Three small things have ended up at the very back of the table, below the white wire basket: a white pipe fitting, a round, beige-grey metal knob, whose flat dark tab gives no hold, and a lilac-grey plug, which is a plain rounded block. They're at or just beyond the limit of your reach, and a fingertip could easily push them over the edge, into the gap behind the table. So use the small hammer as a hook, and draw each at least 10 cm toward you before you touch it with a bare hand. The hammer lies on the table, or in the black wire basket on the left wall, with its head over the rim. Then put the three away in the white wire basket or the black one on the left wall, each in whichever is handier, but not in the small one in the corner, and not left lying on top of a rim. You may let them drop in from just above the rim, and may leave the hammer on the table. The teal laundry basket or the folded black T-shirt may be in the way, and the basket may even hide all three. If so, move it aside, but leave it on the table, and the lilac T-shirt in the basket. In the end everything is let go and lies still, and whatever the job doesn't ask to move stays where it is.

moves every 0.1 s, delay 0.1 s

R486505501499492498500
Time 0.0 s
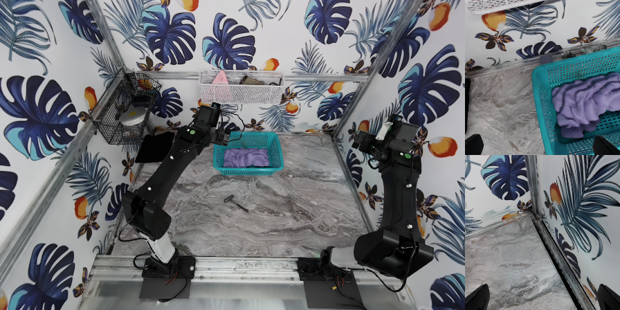C552 R639637373534554577590504457093 L484643392509563577597512479092

R472510503497484495500
R460514503497478493494
R452508504499474492494
R452502504501473491493
R453500505502472491500
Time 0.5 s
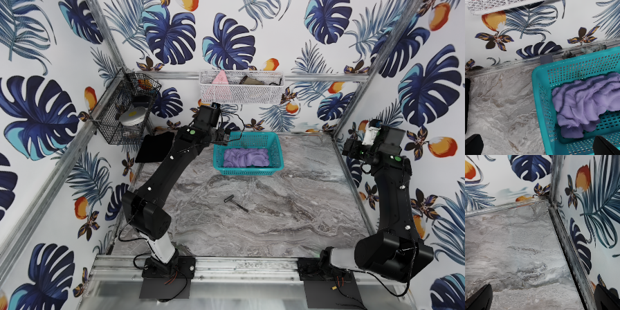C552 R628645374521560577597498475087 L484643392509563577597512479092

R453502505501472491495
R452505504500472491500
R452505504500471491495
R452506503500471491500
R453508502500472492500
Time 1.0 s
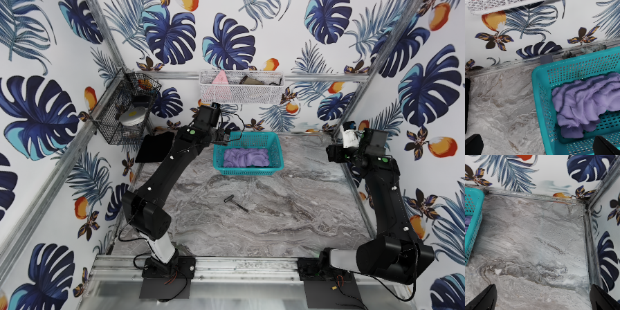C552 R610649376500561579599488509080 L484643392509563577597512479092

R452512502499472492500
R452515502497472492494
R452517503496472492494
R453519503495472492494
R453515502496472493500
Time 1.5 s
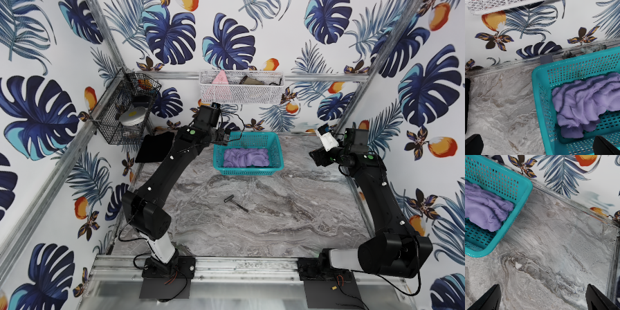C552 R592655378480566573588480542073 L484643392509563577597512479092

R453510502498472493495
R453507502499471493500
R453508501498471494495
R453509501497472494500
R453511500497472494500
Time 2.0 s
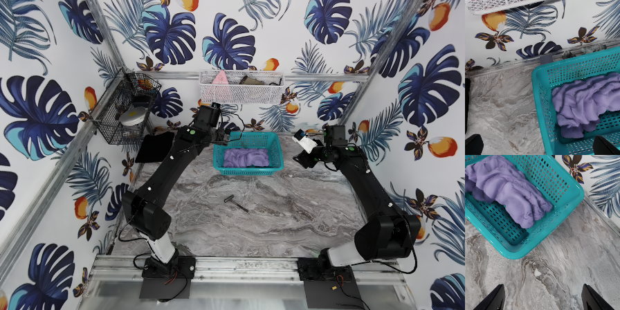C552 R574663380464573559566476571066 L484643392509563577597512479092

R453511498497472494500
R454512497496472494494
R454512497496472494494
R455513497495471493494
R456514495495471493500
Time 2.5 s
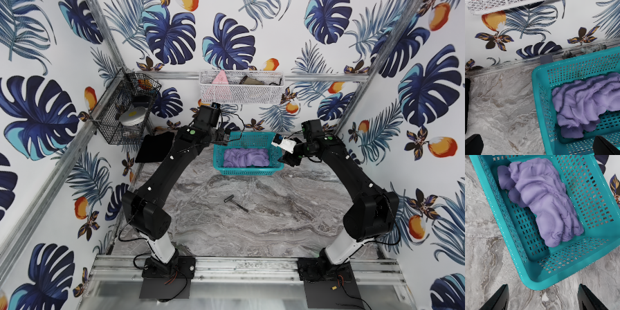C552 R556669382455579541536474589059 L484643392509563577597512479092

R460516494494472493495
R465518491493472494500
R478513490494480496500
R486516488495487498500
R492517488496493500500
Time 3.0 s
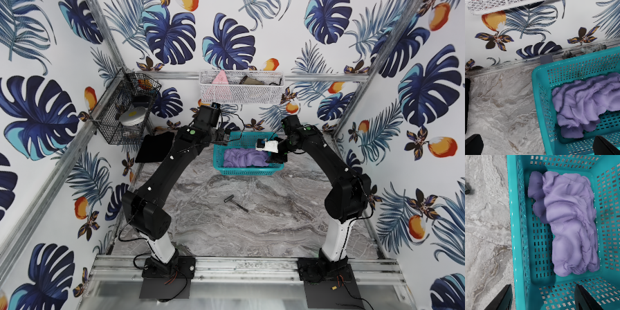C552 R543675384452585524506476597054 L484643392509563577597512479092

R492519490497495501500
R491518492497496502500
R490512495499497502500
R490507497500497503500
R491508497499498503500
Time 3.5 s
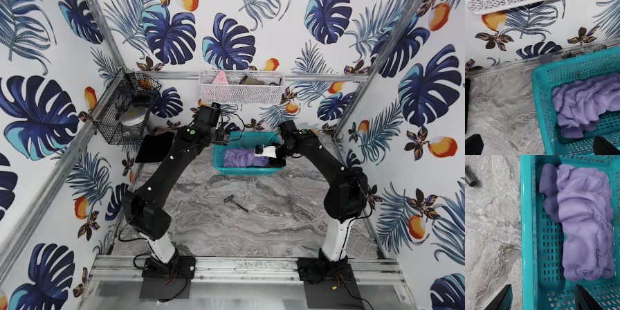C552 R542682382453586520502478598054 L484643392509563577597512479092

R492508496499498502500
R492508496498498502500
R492508496498498502500
R493506496498498502500
R494506495498498502500
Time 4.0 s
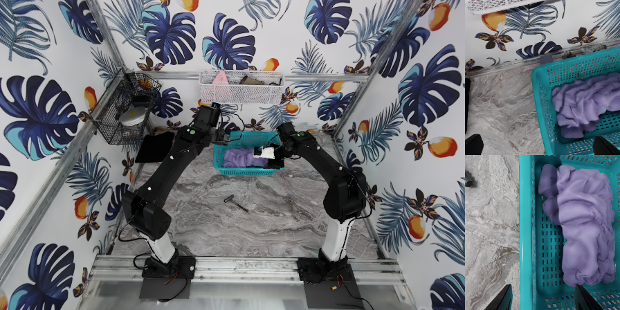C552 R541684382453586521501477597054 L484643392509563577597512479092

R494505494497498502500
R494504494497498502500
R494503494497498502500
R495503494497498502500
R495503494497498501500
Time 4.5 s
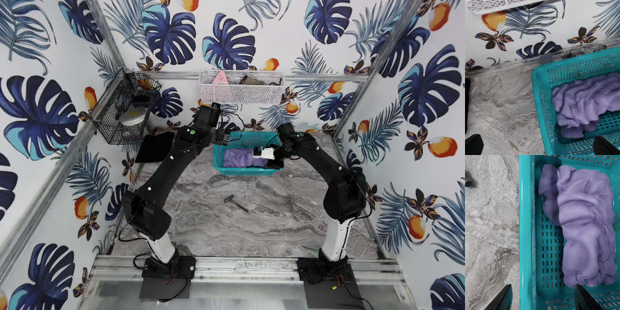C552 R540685382452585521501477597054 L484643392509563577597512479092

R497504495
R499504496
R500504497
R501502498
hold
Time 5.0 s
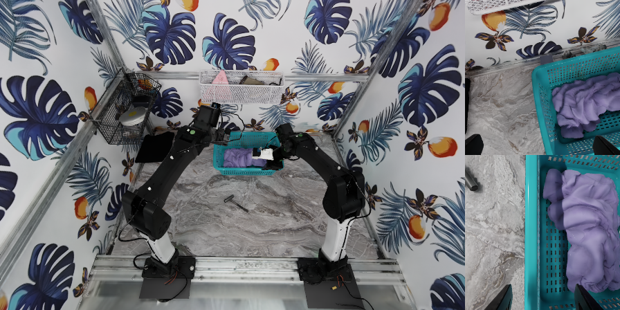C552 R539685381451585518500479598054 L484643392509563577597512479092

hold
hold
hold
hold
R499512502
R498522502
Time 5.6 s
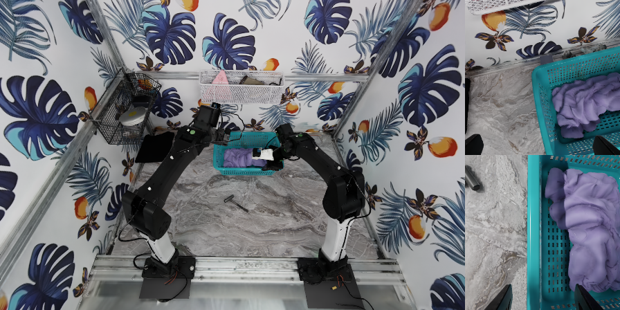C552 R539686381451585518500480598054 L484643392509563577597512479092

R497528502500499500500
R496525504
R495516507503499501500
R495510507504499502500
R495508506504499502500
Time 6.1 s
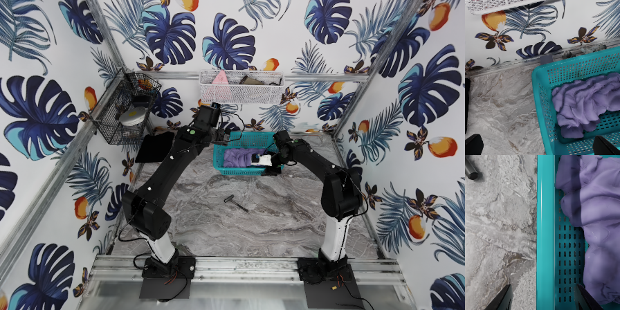C552 R539696380452586515499483599054 L484643392509563577597512479092

R495508505503499502500
R496508505503499501500
R495508505
R496508504
R496507504
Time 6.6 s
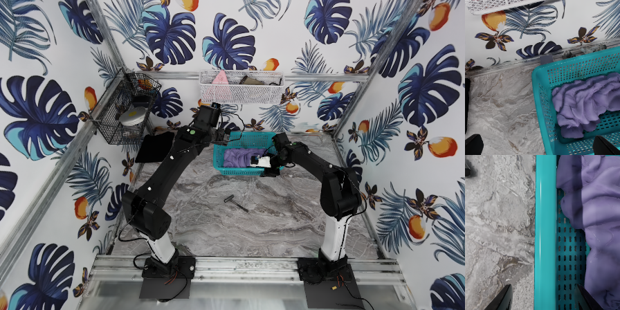C552 R538699380451586516499481598054 L484643392509563577597512479092

R497504504
R498501504
R498500503
R499500502
hold
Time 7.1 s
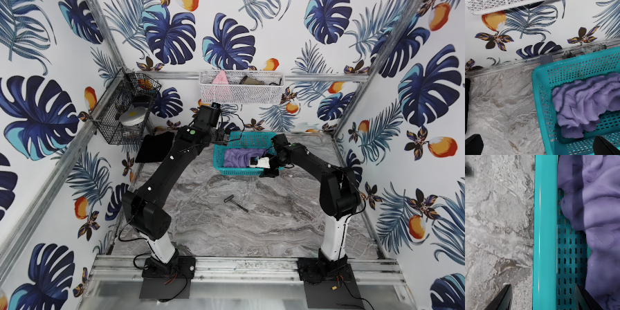C552 R538701381451586516498480598054 L484643392509563577597512479092

hold
hold
hold
hold
hold
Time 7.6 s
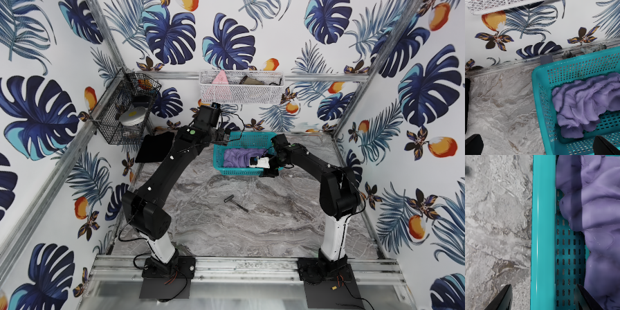C552 R538701381451585517498480598054 L484643392509563577597512479092

R500499500500500500460
R500499500500500500460
R500499500500500500465
R500499500500500500485
R500499500500500500486
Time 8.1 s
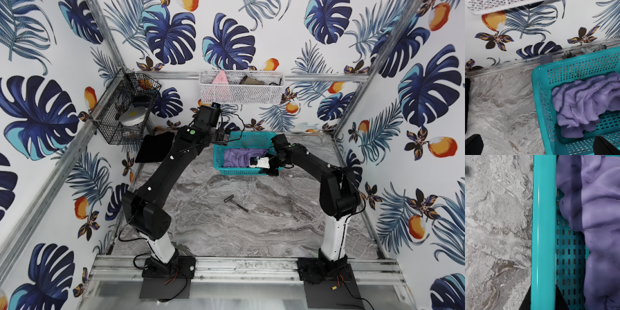C552 R537701381451585517498479598014 L484643392509563577597512479092

R500499499500500500487
R500499499499500500487
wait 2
R513499491499506500490
R525499483499511500490
R530499480499513500490
R538498478498517499490
R544498482497521499490
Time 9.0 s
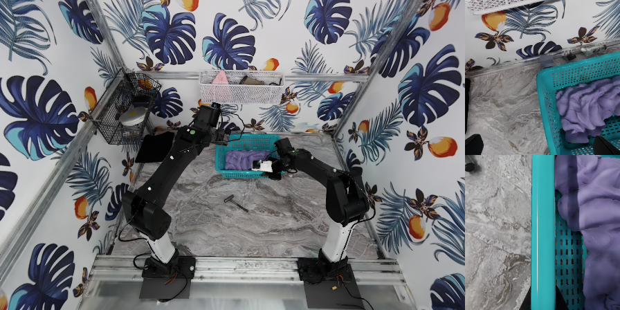C552 R541701376450584521502477597013 L484643392509563577597512479092

R542499485497522499490
R547499492497525499490
R550500498497526499490
R544500502497523499490
R540500506497526499490
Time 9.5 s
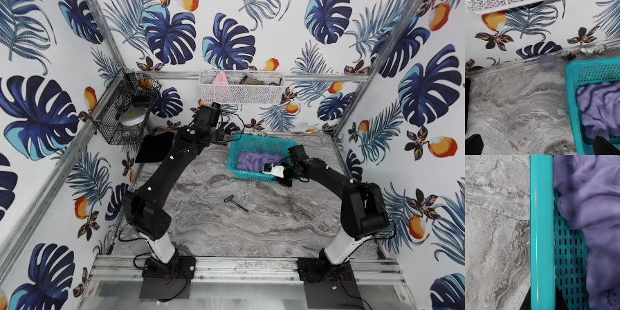C552 R555700371455584530520477595013 L484643392509563577597512479092

R535500507497528500490
R534500509497531500490
R538500512497534500490
R540500517497536500490
R542500519498536500490
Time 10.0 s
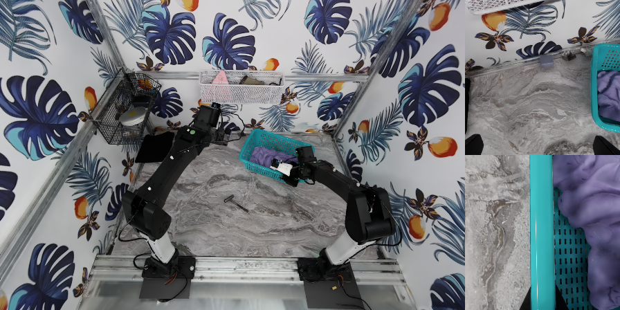C552 R564700374464584540543478587013 L484643392509563577597512479092

R542500521498536501490
R542501524498536501490
R542501527498536501490
R542500530499536501490
R542501530499536501490
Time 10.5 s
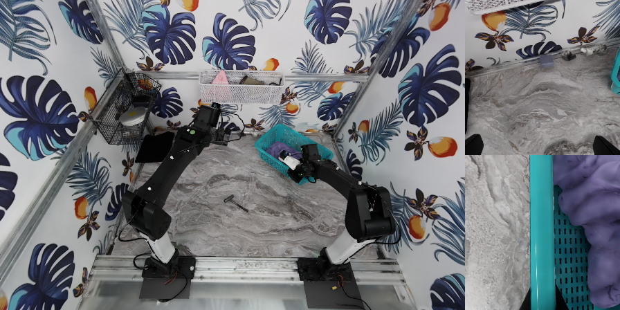C552 R575700382479585549570478568013 L484643392509563577597512479092

R543501528499536501490
R543501528499536501490
R543500527500536501490
R541500524500534501490
R538501520500531501490
